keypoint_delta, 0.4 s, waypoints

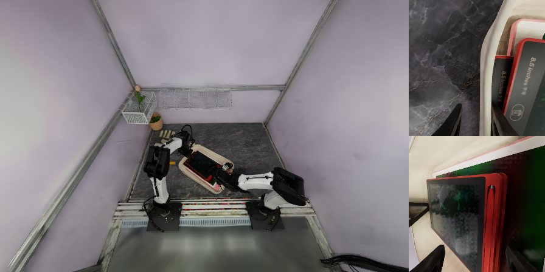R 58 820 327, -40 69 61, 57 70 -42, 70. L -131 842 479, 16 98 11, 84 -8 -53, 31. Camera 879, 0 78 63, 100 0 0

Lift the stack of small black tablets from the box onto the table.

R497501503498498501503504497 L489495499504498494512502490
